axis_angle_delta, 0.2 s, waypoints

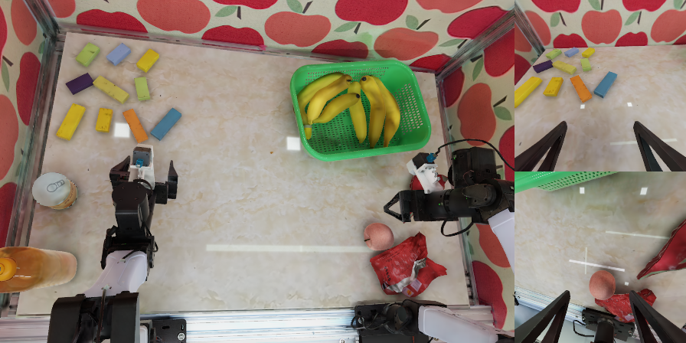R 255 -292 133, 9 22 -97, 4 -98 -21, 78. L 378 287 68, 88 -8 -46, -10 -99 -1, 89. Camera 149 194 849, 26 -19 -95, -5 -98 19

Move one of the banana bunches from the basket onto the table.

right position: 6.1 1.9 1.9; rotation: 0.18 -0.20 -0.96 22.8; gripper: 4.8
left position: 0.0 0.0 0.0
